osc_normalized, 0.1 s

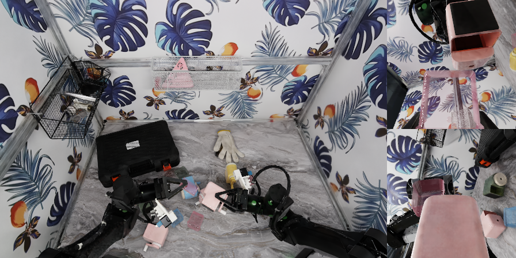R 201 -35 202, 22 98 -1, 25 -7 -96, 54. L 231 84 243, 20 -98 4, 35 4 -93, 54. Camera -96 56 872, 67 -1 -74, -2 -100 0

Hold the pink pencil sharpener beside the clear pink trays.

[0.000, 0.000, 0.000, 0.000, 0.000, 0.000, 0.72, 0.000, 0.000, 0.000, 0.000, 0.000, 0.000, 0.72]
